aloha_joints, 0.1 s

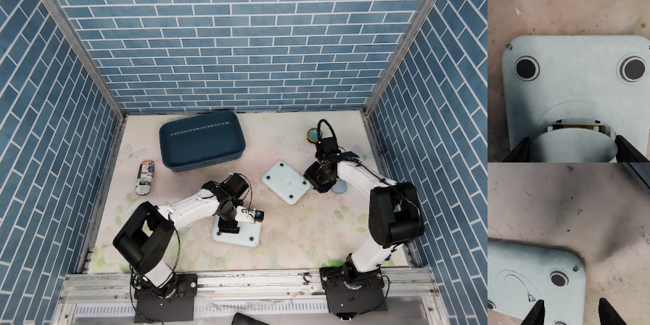R joints 10 98 62 -41 -9 58, 337 -223 52, 19 19 -96, -71 -65 -27, 42. L joints -43 96 56 -41 12 56, 201 67 37, -3 -26 -97, -98 19 -2, 66. Camera -112 43 980, 51 -1 -86, -4 -100 -1
[-0.758, 1.676, 0.973, -0.708, 0.218, 0.981, 0.71, 0.173, 1.714, 1.082, -0.709, -0.154, 1.009, 0.46]

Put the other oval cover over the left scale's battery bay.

[-0.762, 1.680, 0.964, -0.710, 0.212, 0.978, 0.67, 0.173, 1.714, 1.082, -0.709, -0.154, 1.009, 0.47]
